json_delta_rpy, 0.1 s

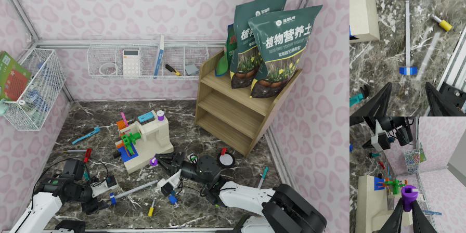R 226 6 225, 37 93 3, 17 -10 98, 18. L 142 229 70, 17 -38 -91, -92 -40 0, 64. Camera -122 -55 879, 64 0 -77, -1 -100 -1

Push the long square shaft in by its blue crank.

{"right": {"grip": 0.00}, "left": {"position": {"x": 1.6, "y": -1.8, "z": -3.2}, "rotation": {"roll": 0.1, "pitch": -0.3, "yaw": 0.0}}}
